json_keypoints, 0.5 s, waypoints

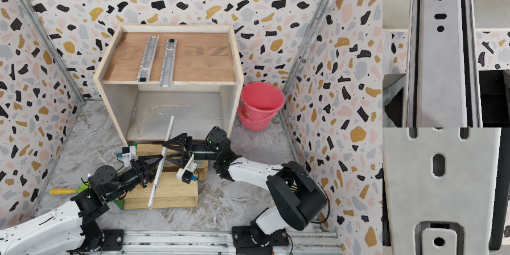R 233 28 243, 5 100 -2, 3 2 100, 80. L 197 54 240, 60 -80 -6, 2 -5 100, 39. Camera -160 -49 878, 62 -1 -79, -2 -100 0
{"right": {"points": [226.9, -92.1, 245.6, 231.4, 26.6, 192.7, 234.6, 28.8, 293.0]}, "left": {"points": [124.6, 149.5, 246.5, 197.6, 52.4, 269.3, 196.2, 55.6, 210.0]}}

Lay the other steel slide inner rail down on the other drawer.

{"right": {"points": [229.5, -86.8, 249.6, 237.1, 32.4, 198.0, 237.5, 33.5, 298.4]}, "left": {"points": [123.2, 151.2, 247.9, 196.4, 55.8, 254.1, 196.2, 56.4, 234.1]}}
